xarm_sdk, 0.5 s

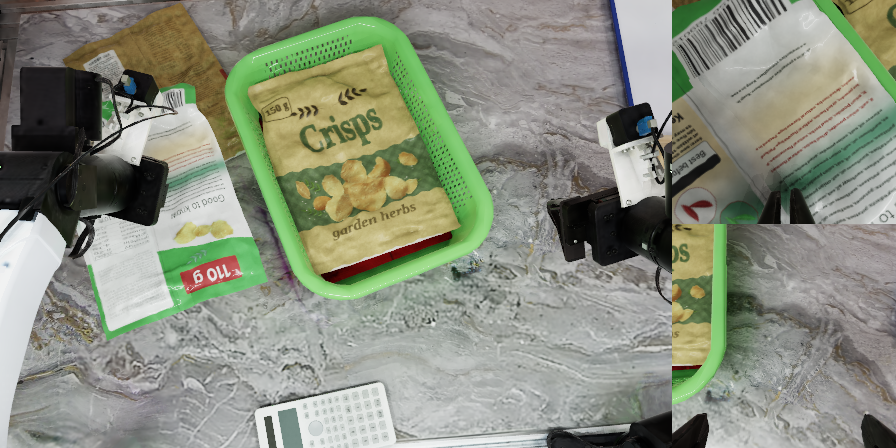R 280 -242 192, 63 15 -76, 22 -97 -1, 87. L 348 255 174, 40 -15 -90, -35 -94 0, 5. Camera 41 54 835, 34 -1 -94, -8 -100 -1
right.set_servo_cartesian([279.6, -242.3, 192.5, -179.6, -40.6, 12.6])
right.set_gripper_position(846)
left.set_servo_cartesian([347.5, 255.3, 174.1, -179.8, -25.3, -20.4])
left.set_gripper_position(44)

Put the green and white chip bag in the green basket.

right.set_servo_cartesian([278.0, -245.3, 183.5, -179.3, -39.6, 11.6])
right.set_gripper_position(848)
left.set_servo_cartesian([347.6, 255.6, 174.0, -179.8, -25.3, -20.4])
left.set_gripper_position(0)
